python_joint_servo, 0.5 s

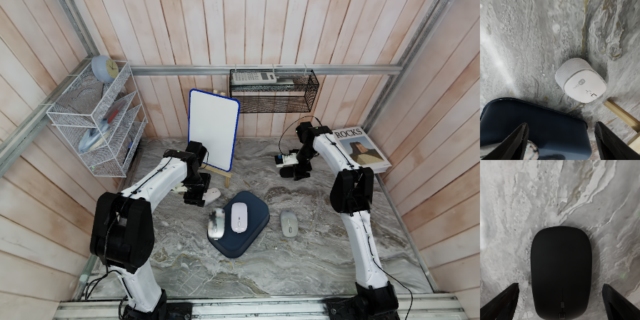R joints 10 152 143 -75 -9 -83, 519 -194 30, 7 17 -98, 100 3 7, 83. L joints -15 106 83 -59 7 -95, 359 190 96, 10 -14 -98, 98 -18 12, 67. Camera -48 62 800, 63 -1 -77, -2 -100 0
right.servo_j([0.173, 2.653, 2.495, -1.307, -0.156, -1.441])
right.gripper.move(0.083)
left.servo_j([-0.257, 1.857, 1.445, -1.021, 0.115, -1.656])
left.gripper.move(0.067)

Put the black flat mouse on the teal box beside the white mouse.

right.servo_j([0.176, 2.666, 2.484, -1.280, -0.153, -1.438])
left.servo_j([-0.191, 1.990, 1.553, -0.971, 0.221, -1.956])
